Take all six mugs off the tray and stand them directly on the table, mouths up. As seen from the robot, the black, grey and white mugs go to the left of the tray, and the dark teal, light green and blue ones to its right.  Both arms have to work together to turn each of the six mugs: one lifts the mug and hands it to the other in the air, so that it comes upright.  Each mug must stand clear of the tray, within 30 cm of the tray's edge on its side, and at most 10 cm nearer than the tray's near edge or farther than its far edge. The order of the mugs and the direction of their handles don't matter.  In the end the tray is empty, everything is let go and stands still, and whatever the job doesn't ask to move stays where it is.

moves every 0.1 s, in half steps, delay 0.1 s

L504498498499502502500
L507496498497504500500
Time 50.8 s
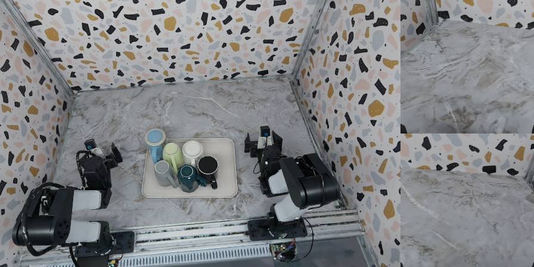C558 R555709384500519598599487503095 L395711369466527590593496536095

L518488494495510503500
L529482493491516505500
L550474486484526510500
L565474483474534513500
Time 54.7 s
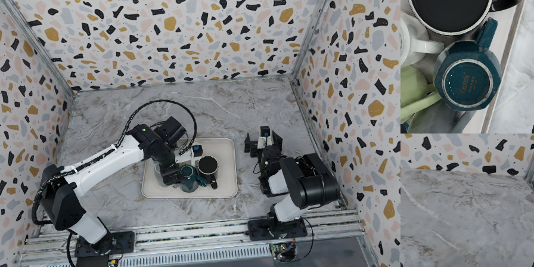C558 R555709384500519598599487503095 L476700340528596505526498403095

L519542508
L524560509
L523572506
L522574508
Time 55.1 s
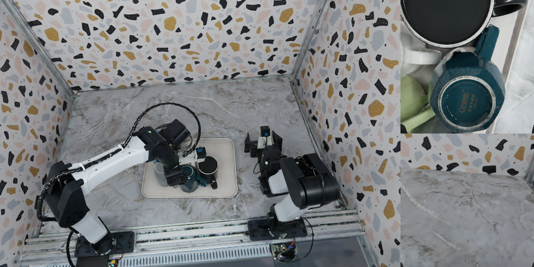C558 R555709384500519598599487503095 L479706341528596505524498403095

L522568510
L518560512504496498500
L516552513504496498500
L510540510504494498500
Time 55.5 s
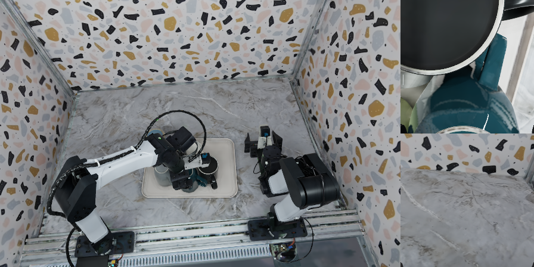C558 R555709384500519598599487503095 L483715341527596504523497403095

L507532508503494500500
L501522506503494500500
L497518503
L492516501
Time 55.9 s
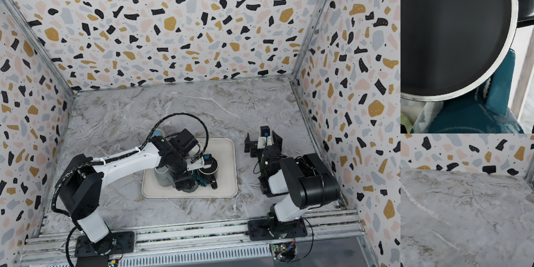C558 R555709384500519598599487503095 L485718342529596505523498403095

L492516501
L490516500500496503500
L490514500500496503500
L490512500
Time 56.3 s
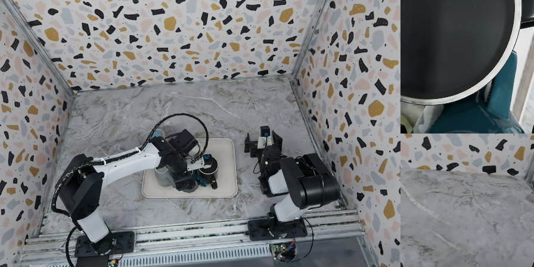C558 R555709384500519598599487503095 L485719342529596505523498403095

L495506503
L497502503
hold
hold
